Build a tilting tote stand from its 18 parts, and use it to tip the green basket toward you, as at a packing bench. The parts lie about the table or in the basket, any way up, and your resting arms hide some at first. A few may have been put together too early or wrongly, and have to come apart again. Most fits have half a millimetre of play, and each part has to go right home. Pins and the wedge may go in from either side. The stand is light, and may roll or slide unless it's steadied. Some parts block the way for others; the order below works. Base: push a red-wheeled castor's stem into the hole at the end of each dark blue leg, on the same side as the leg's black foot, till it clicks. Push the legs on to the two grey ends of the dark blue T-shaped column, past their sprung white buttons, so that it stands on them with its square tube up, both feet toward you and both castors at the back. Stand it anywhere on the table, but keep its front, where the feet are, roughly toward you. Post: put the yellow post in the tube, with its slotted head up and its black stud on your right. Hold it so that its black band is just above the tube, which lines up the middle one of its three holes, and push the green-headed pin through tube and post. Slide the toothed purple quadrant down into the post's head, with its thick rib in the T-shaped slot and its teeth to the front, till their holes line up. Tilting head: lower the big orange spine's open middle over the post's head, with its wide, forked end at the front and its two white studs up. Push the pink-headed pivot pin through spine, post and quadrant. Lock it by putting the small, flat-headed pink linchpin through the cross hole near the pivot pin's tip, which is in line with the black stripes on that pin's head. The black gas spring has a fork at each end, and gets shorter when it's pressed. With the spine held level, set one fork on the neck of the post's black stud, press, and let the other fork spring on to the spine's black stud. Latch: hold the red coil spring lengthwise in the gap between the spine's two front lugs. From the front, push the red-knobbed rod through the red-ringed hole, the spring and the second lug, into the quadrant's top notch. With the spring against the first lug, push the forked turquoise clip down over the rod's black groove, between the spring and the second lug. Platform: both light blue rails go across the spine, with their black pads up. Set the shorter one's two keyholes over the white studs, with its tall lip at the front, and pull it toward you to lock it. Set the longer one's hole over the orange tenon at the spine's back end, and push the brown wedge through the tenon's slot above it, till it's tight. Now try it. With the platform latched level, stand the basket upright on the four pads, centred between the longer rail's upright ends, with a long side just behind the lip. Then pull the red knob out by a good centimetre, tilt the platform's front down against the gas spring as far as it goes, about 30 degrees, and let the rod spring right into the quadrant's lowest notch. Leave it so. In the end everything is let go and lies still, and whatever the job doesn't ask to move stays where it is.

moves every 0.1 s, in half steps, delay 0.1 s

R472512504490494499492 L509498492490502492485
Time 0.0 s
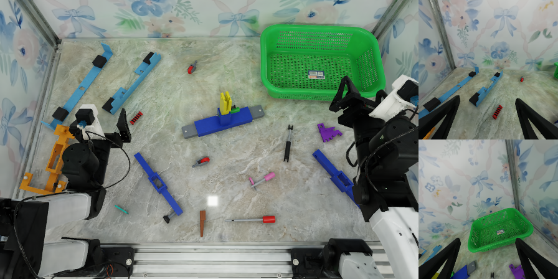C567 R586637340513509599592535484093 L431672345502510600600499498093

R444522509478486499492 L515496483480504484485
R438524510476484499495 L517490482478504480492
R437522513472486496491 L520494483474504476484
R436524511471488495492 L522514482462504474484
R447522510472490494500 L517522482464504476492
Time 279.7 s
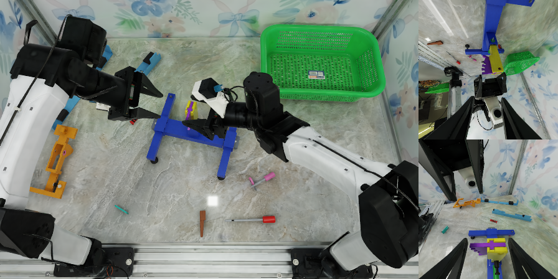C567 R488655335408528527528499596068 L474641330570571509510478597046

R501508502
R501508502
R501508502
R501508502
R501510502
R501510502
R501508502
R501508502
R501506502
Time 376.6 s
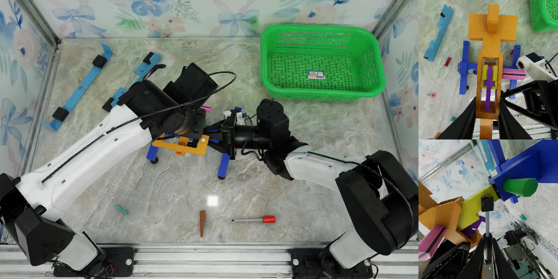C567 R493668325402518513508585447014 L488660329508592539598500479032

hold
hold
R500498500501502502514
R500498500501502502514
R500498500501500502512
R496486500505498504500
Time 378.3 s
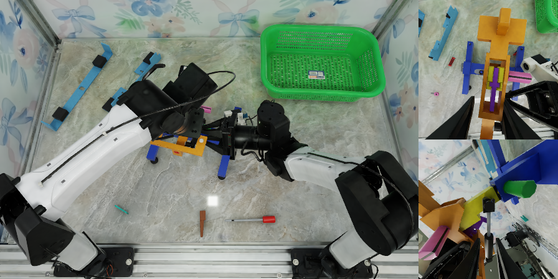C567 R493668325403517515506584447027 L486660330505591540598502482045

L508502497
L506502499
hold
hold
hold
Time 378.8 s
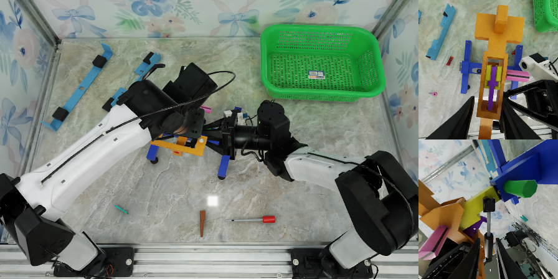C567 R493668325403517515507585447027 L486660329507592539598501481045

hold
hold
hold
R518494491
R538488481
R551480480497500499496 L499502498498500501491
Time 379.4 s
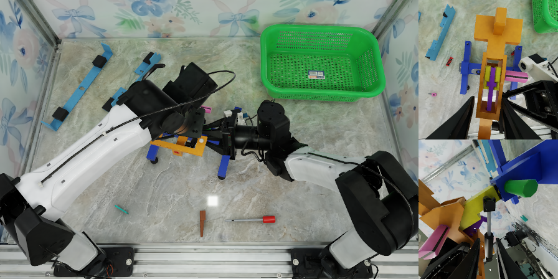C567 R494667325402516515506585448027 L487660330507592540598500481045

R559480482497502499500 L497502499498500501491
R544486506496502500485 L497502499498500501486
R529498524492502503487 L499502498498500501491
R518502536490502504482 L497502499498500501485
R511498540492504505489 L497502499498500501485
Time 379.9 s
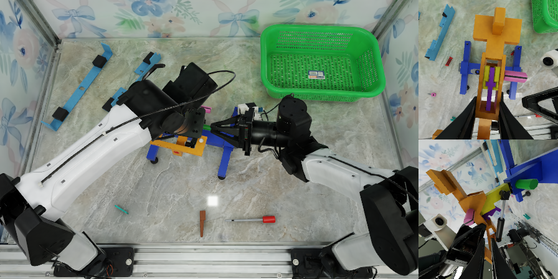C567 R502661327403513518503587451006 L487660329508592539598500481034

R509494537494504506500 L497502499498500501486
R507496522495502503500
R504498521495502503500
R501500521495502503500
R499502522493502504500
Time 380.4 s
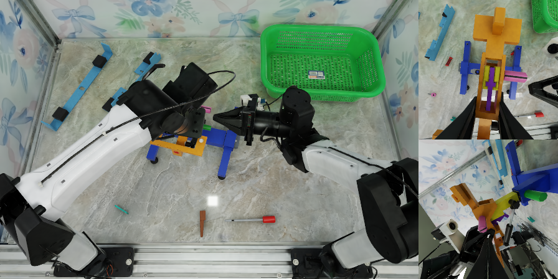C567 R504658333403510520499587451000 L487660329508592539598500481034

R500504523493502504500
R501504516492502503500
R494504513494502501500
R489506509494502501500
R486508508494500501500
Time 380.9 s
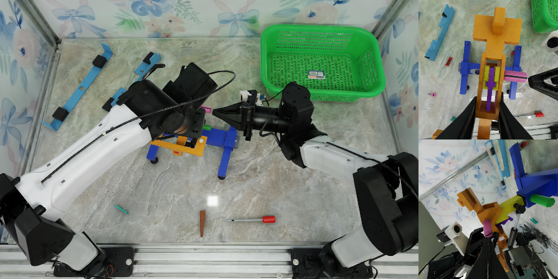C567 R503657335402509520498587451000 L487660329508592539598500481034

R492512510493502500500
R494512506493502500500
R495510503493502500500
R495510503493502500500
R495510503493502500500
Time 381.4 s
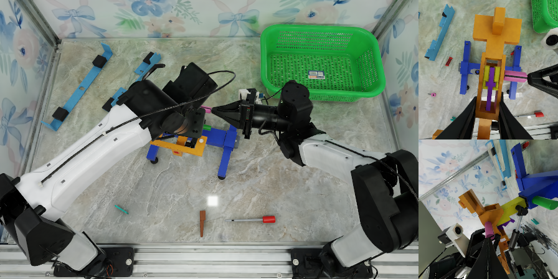C567 R503657336402508520497587451000 L487660329508592539598500481034

R495510503
R498508504
R500504504
hold
hold
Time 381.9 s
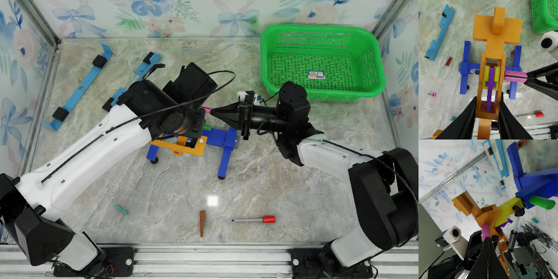C567 R502659336402509520497585448000 L487660329508592539598500481034

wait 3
R496498500 L506500499
R493498500 L510500496501504497490
R491498501 L512500497
R490498499502500499500 L514500496500504496490
R490498499 L514500496
R491498496 L514500496500504496490
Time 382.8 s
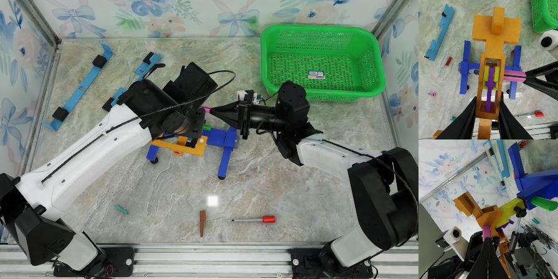C567 R502658337403509520497586448000 L487660329508592539598500481033

R491498496 L514500496500504496490
R491498496 L514500496500504496490
R494498499 L508500497501502497490
R497500499 L503500501500502500490
R503500498 L498500501500500500490
R510500496 L494502501501498502490
R514500496 L494502501
R520502494 L496502500
R516502492 L496502500
R514502492 L496502500
R511502491 L496502500
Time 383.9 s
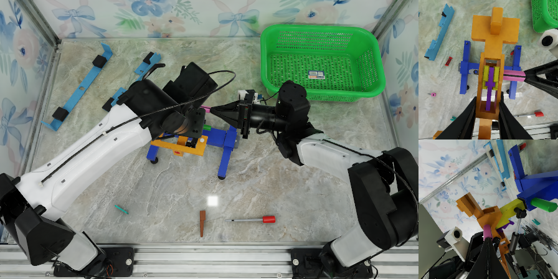C567 R502658337403509521497586448000 L487660329508592539598500480033

R510502489 L496502500
R510502489 L496502500
R510502489 L496502500
R508500490 L496502500
R505496492 L496502500
R501498494
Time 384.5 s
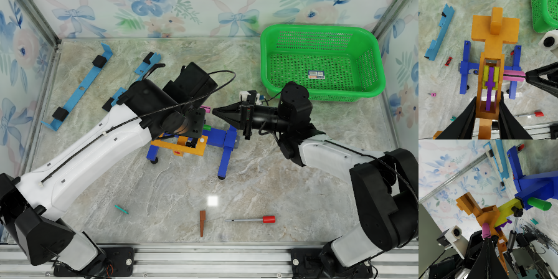C567 R503659336403509521497586449000 L487660329508592539598500480033

hold
R500504500
R500504500
hold
hold
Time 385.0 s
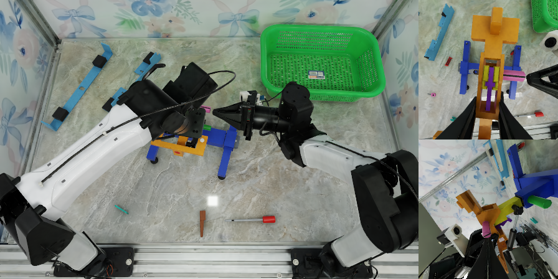C567 R503658336402509520498586449000 L487660329508592539598500480033

hold
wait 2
L497500499499500503514
L497500499499500503513
L498500501501500502510
L502498503
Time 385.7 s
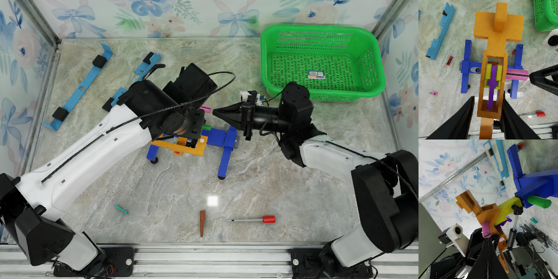C567 R503658336402509520498586449000 L486661329506592539598501481045

L505498504
L506494506
L506494506
L506494506
L508494505
L507494503
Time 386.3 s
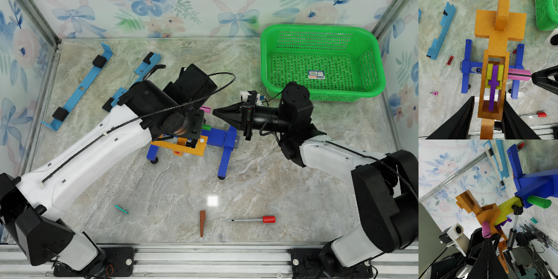C567 R503658336402509520498586449000 L486661329506592539598502481045

L504496502
L503496501
L503496501
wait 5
L492470491
L482444483
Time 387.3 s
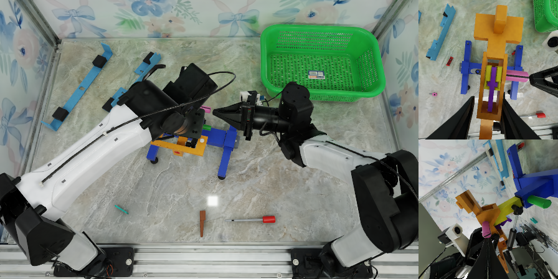C567 R503659336402509520498586449000 L487660329507592540598501481045

L456454497492498503500
L432478512484496508500
L434504511480496510500
L431526517476496510500
L438542522473500510500
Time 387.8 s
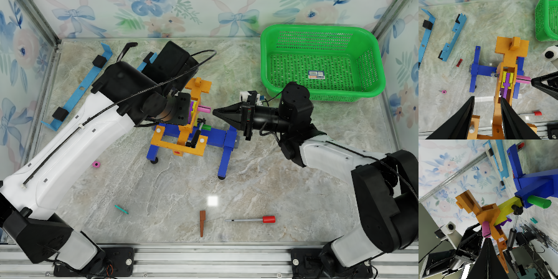C567 R503659336402509520498586449000 L478651333506592539599500485045

L453546520475502509500
L446546527475502506500
L445542529476502503500
L455536523479504501500
L450538529478502499500
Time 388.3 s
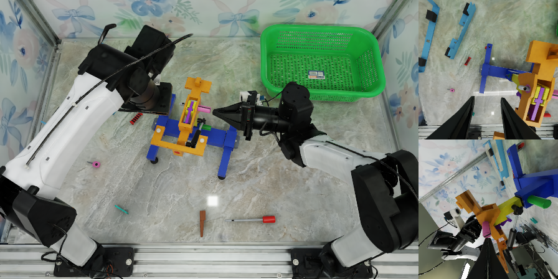C567 R503659336402509520498586449000 L465656341502595530599502490045

L447542528476502499500
L458538524478502499500
L449540527477502498500
L448542526476502496500
L457536522478502495500
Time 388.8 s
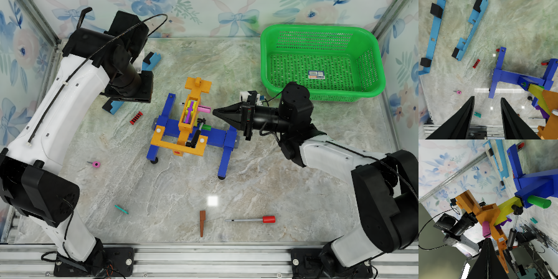C567 R503659336402509520498586449000 L455660349502597522600500492045

L448542523478500495500
L446546520476502492500
L457542515479502492500
L449552506476498492500
L447558495474494488500
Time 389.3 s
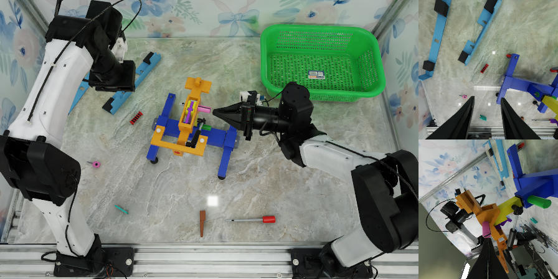C567 R503659336402509520498586449000 L444664356504598517600497496045

L463550490476496489500
L472548485480484498500
L483546477481474507500
L484552467483464515500
L479554463485456521500
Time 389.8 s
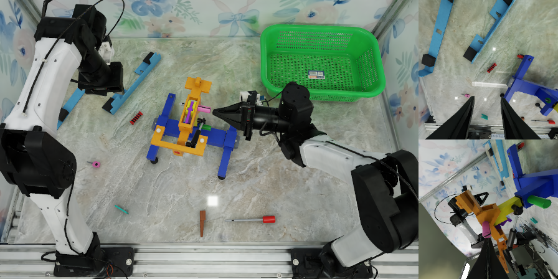C567 R503659336402509520498586449000 L437670356504599510600496505045

L475550459492450524500
L472532459500448526500
L471524454507446526500
L471522454511446529500
L472526451514446529500
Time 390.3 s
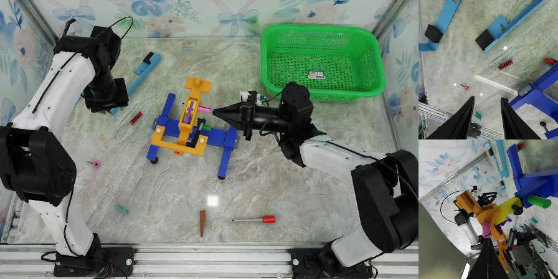C567 R503659336402509520498586449000 L433679348487599504594511531045

L472530451515446528500
L470532453518446529500
L469530454522446528500
L470530453525448529500
L469530451528450530500
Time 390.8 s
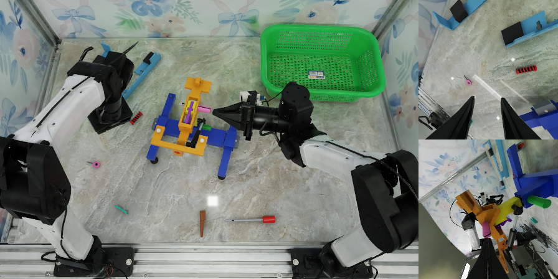C567 R503659336402509520498586449000 L430686338469595506579522558045

L469528451531450528500
L468528452534452528500
L468528452536454527500
L468528452539454528500
L473518468529466520500
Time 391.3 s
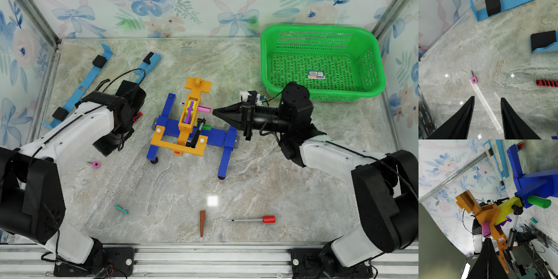C567 R503659336402509520498586449000 L427692328452587512557521579045

L474514469529470520500
L476512473528472518500
L474516462525474517500
L478510469518480514500
L479508473516482514500
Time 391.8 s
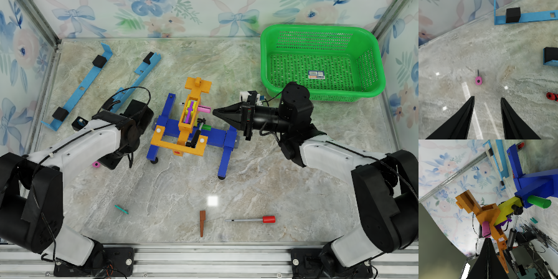C567 R503659336402509520498586449000 L424697323442580517541510590045

L481506477515486512500
L479510471513486513500
L477510467512488511500
L479508471512488511500
L479508471512488511500
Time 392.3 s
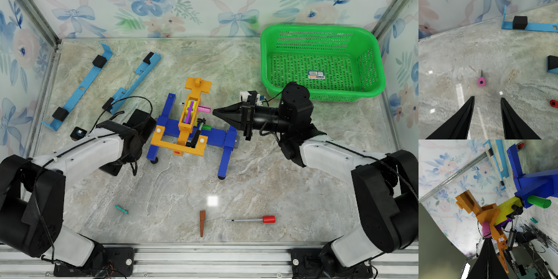C567 R503659336402509520498586449000 L424698321439576521535503594045

L481506474507490512500
L482504476505492511500
L483500480501496509500
L483500480496496509500
L485500479496498509500
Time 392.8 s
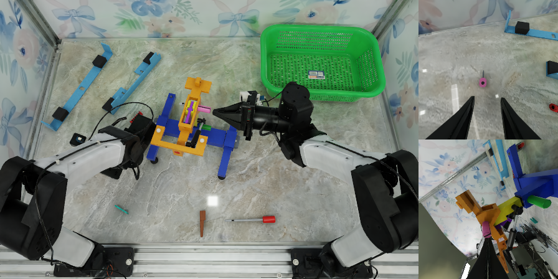C567 R503659336402509520498586449000 L423699320437574523532497595045

L485500479494498509500
L485502479494498509500
L489500483494500506500
L493500488495500503500
L496500493
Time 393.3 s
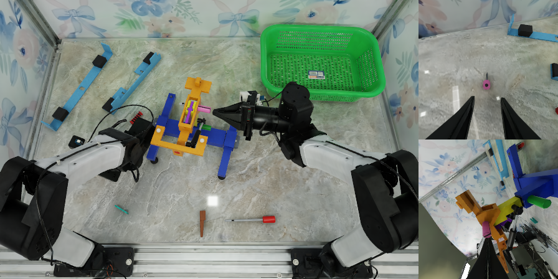C567 R503659336402509520498586449000 L421699318434572522531499595045

hold
hold
hold
hold
L490520504
L483534506500498500500
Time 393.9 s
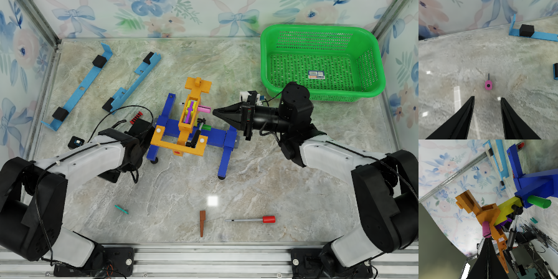C567 R503659336402509520498586449000 L421699317434572521531500595045

L482540509
L482542513501500502495
L486540516501502502495
L486538516
L489532516
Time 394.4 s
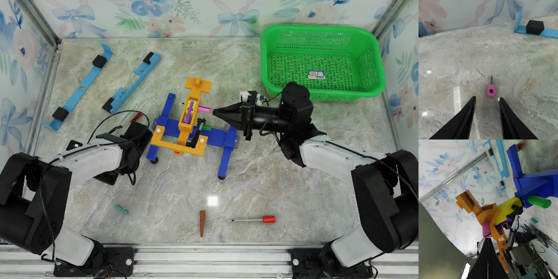C567 R503659336402509520498586449000 L417705317433572520529501596040

L493524516
L492522514
L490522511
L486524508
L485526510
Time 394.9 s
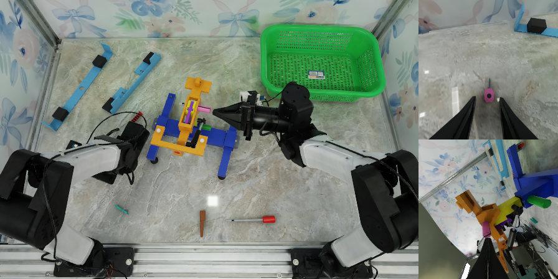C567 R503659336402509520498586449000 L416707318433572521530499596040

L489522509
L494518509
L498514508
L499512506
L498512504
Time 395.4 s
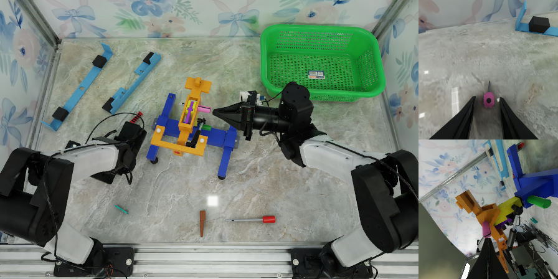C567 R503659336402509520498586449000 L415709319434572521530499595040

L498512504
L498510504
L498506501
hold
hold
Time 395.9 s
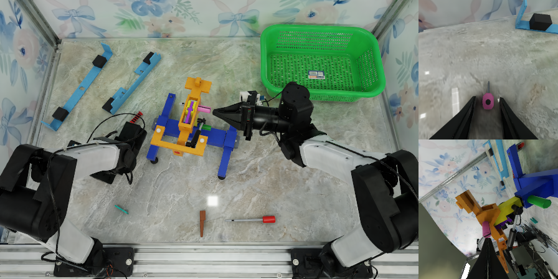C567 R503659336402509520498586449000 L414710319433571521530500595040

hold
hold
L500500500500500500460
L500500500500500500460
L500500500500500500484
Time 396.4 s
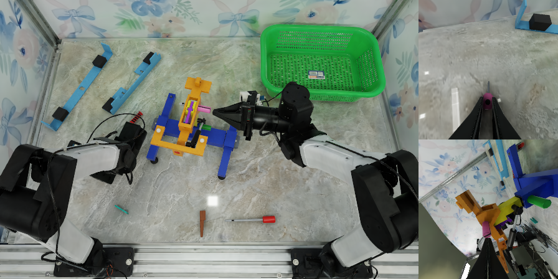C567 R503659336402509520498586449000 L414710319433571521530500595016

L500500500500500500485
L500500500500500500485
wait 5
R513488487497506495500 L503470501
R525474475495510489500 L506442501
R526474474496510490500 L507438503
R511454465499516479500 L519422519504498488490
R494456457494522468500 L529418524502496477490
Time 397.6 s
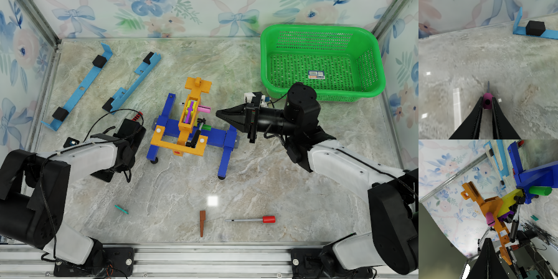C567 R506653332403512523498586449000 L414705320433571521530501595016

R484456451492524458500 L551416536500494462490
R479446452496524453500 L569420542497492450490
R488468470494526449500 L573434537495492447490
R495498477492526446500 L574444527492492446490
R502518485491522451500 L561466511489494455490
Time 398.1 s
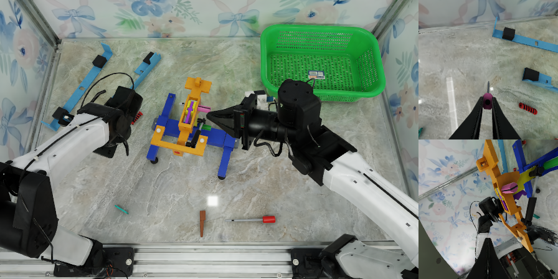C567 R499638323411531534511586450000 L425687333451584524527489596016

R502520485496518453500 L564470512486494455490
R496512486501516452500 L567466517487494454490
R493506488504514457500 L562464520491494456490
R490506492507512458500 L566458522495494454490
R494514494507512455500 L570458522492494453490
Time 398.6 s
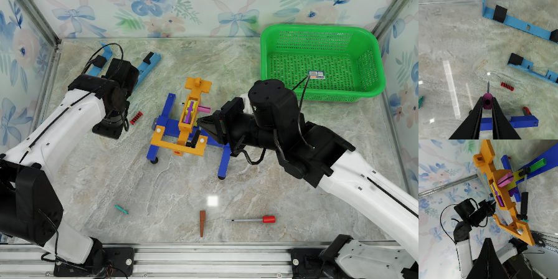C567 R495638319422549539525582449000 L434681339469593520523486596016

R495512496507510458500 L565462521491494456490
R491510496510510459500 L570456525492496453490
R491512496511508458500 L570454522493496450490
R492510498511508460500 L566456522493496455490
R491512501512506459500 L571452524495496454490
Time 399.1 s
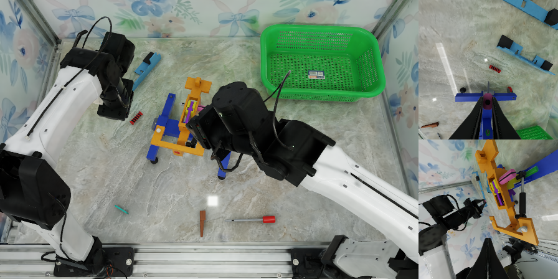C567 R489638317435561544541578452000 L444673347491598519518483597016

R491514501516506457500 L574450524493498450490
R493512500515504460500 L569452523493498455490
R490514499517504459500 L572448521492498453490
R490514504517504456500 L578444515491500451490
R490512504518504461500 L573448511492500453490
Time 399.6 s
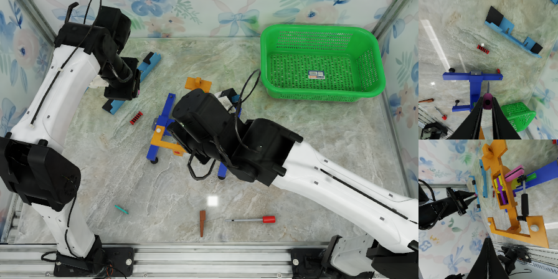C567 R482640316449570551557571459000 L455663355516597519513479597016

R490514504518502458500 L578446501490500450490
R492516503521502454500 L585442489488500446490
R495510503519502462500 L573450488489500453490
R494512501521500458500 L577446473484500451490
R495514503524500455500 L581442459477500448490
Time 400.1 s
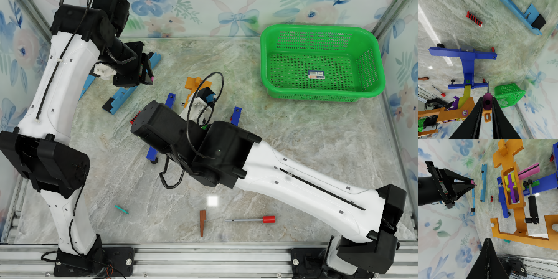C567 R475642316462573557570563466000 L465655357537591516508480598016

R496506505521500461500 L569448464480500456490
R509508504514500470500 L571448451478500457490
R524506504508502479500 L572450441475500457490
R525500506507502484500 L571448437476500458490
R521498503506502487500 L570450435478502457490
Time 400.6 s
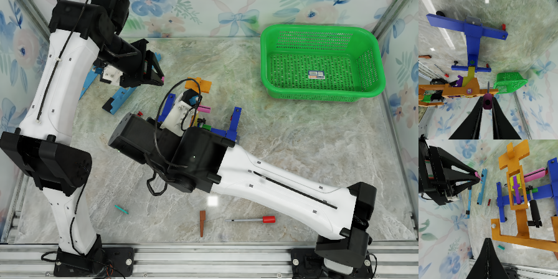C567 R472644316469573562577557472000 L473651352553585507504489599016

R519498504505502490500 L562444437482502460490
R515496502505502492500 L555442444488500462490
R510496501 L551442457492500465490
R504496500 L541454467496500472490
R502494499 L534462479501500476490
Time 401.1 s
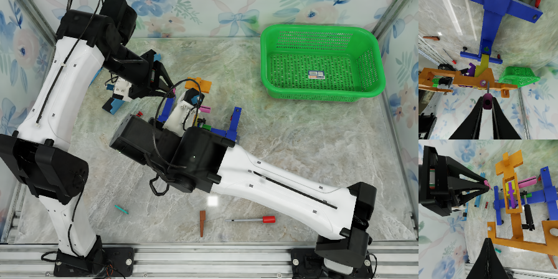C567 R475644317474573564580553472000 L480650344563577497503501600016

R499494498 L527470483503500479490
R499496498 L527470486504502481490
R499496498 L527468486506502482490
R499496498 L527466486506502482490
R499496498 L525462484504502483490
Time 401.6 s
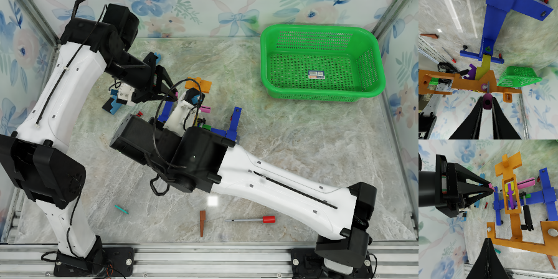C567 R475644317474572564580553472000 L481654343565576496502503600016

R499496498 L524456485506502482490
R499496498 L522454486506500482490
R499496498 L521454485504500483490
L521454485504502483490
L522454486504502483490
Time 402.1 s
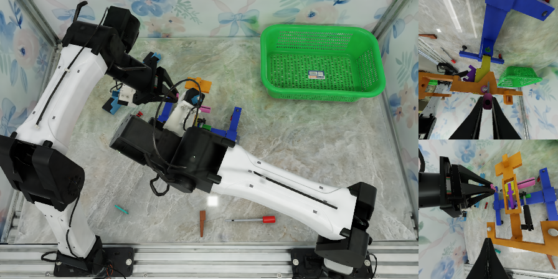C567 R475644317474572564580553472000 L481654343566575497502502600016

L520458487503502486490
L515468490503502489490
L511480495500502493490
L504492500
hold
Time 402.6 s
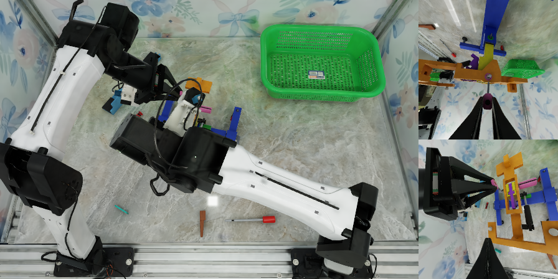C567 R475643317473572564580554472000 L484648341571571498503500600016

L498504501
L497506502
L497506502
L497508499
L497508499
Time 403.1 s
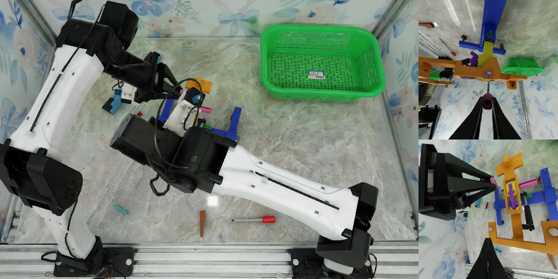C567 R475643317473572564580554472000 L484647341571570498504499600016

L497508502
L498508501
L498508501
L499508503
L498506504
L499508503
L503510501498498504490
L506512501
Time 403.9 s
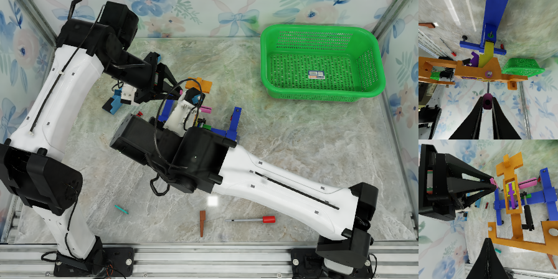C567 R475643317474572564580554472000 L484648341571571498503500600016

L506514501496498505490
L507512500
L506510501
L504508502
L502508503
